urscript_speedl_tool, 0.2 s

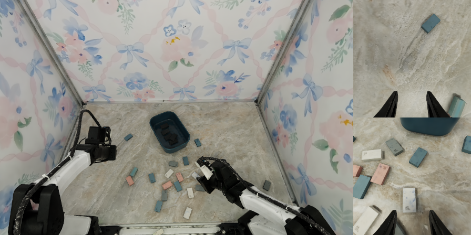R 120 855 342, -46 72 51, 74 0 67, 45. L -318 811 439, -1 88 47, 100 1 0, 37. Camera 907, 0 78 63, 100 0 0

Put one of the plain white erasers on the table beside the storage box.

speedl(in_tool([-0.004, -0.003, 0.011, 0.02, 0.01, 0.00]), a=5) # right
rq_move(129) # right
speedl(in_tool([-0.011, -0.025, 0.003, 0.03, 0.01, -0.06]), a=5) # left
rq_move(151) # left
